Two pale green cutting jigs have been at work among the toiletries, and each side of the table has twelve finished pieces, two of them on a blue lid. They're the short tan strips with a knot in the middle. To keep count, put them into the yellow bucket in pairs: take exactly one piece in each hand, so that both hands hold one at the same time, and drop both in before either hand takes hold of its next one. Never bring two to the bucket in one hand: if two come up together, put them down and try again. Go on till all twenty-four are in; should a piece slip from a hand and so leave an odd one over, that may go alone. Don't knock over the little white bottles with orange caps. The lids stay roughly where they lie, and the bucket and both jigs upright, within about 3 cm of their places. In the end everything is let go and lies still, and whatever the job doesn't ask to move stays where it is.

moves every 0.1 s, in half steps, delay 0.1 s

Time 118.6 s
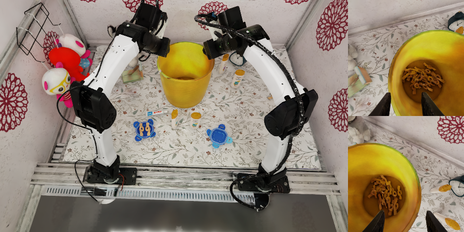C561 R543650412475573563588490546051 L483653414527576559593494465039

R658516494495456454500 L366514496485494511500
R650544489487456457500 L375546490477496511500
R643558485483456459500 L381568483471496510500
R633580482476458463500 L386588479465496510500
R629602480470458466500 L392600477463496510500
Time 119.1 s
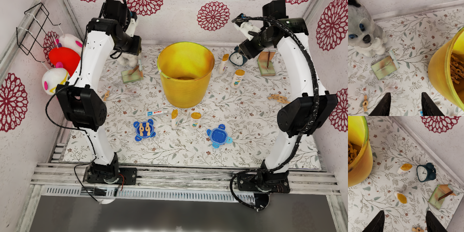C561 R576654411484581556572471563051 L455660414516585550597497475039

R625628478462460468500 L398612476461496510500
R621642474456460471500 L400620472459496511500
R614646469454462475500 L402620468457496511500
R610644463454464477500 L402618464459494511500
R607648455453464479500 L403618458459494511500
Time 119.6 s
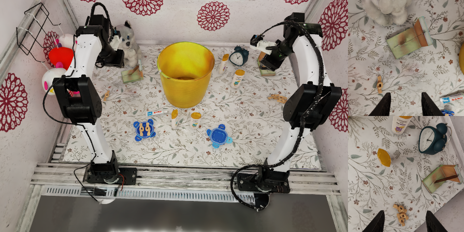C561 R603679406492595531552478583051 L432684410507596526599497483039

R607650451453466479500 L403620452457494511500
R595644450453468481500 L411612453459494511500
R585638449453470485500 L417604453461494510500
R563606458463476488500 L439578458468498508500
R546580463469482492500 L456556465476500507500
